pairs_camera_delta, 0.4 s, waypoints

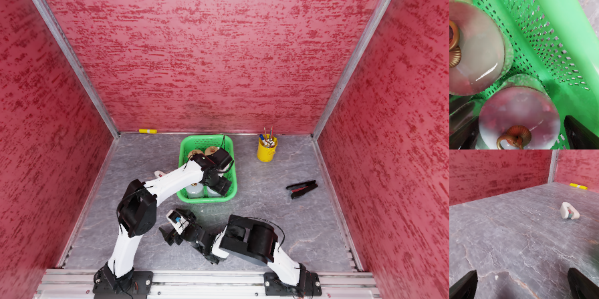R -222 291 860, -80 -31 52, 58 -63 51, 89. L -37 160 931, 12 43 90, 85 41 -31, 87. Camera 923, 1 -62 -78

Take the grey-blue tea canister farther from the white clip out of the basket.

R: position x=+0 y=+0 z=+0 | L: position x=-3 y=+3 z=+11 rotation rx=-1.0 ry=-0.8 rz=+0.0 grip=+1
